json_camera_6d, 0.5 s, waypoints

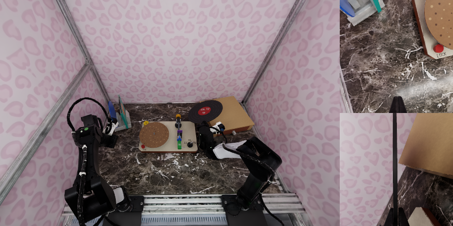R 222 61 906, 18 -61 77, 44 75 49, 4. L -309 157 783, 12 28 95, 97 18 -17, 0. Camera 888, -1 -65 -76
{"right": {"position": [0.222, 0.061, 0.906], "rotation": [0.879, -0.246, -0.407, 0.439, 0.751, 0.494], "gripper": 0.004}, "left": {"position": [-0.309, 0.157, 0.783], "rotation": [0.220, -0.943, 0.249, 0.968, 0.180, -0.172], "gripper": 0.000}}

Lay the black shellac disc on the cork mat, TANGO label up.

{"right": {"position": [0.212, 0.024, 0.856], "rotation": [0.841, -0.250, -0.480, 0.503, 0.689, 0.522], "gripper": 0.000}, "left": {"position": [-0.309, 0.157, 0.783], "rotation": [0.221, -0.943, 0.249, 0.968, 0.181, -0.174], "gripper": 0.000}}
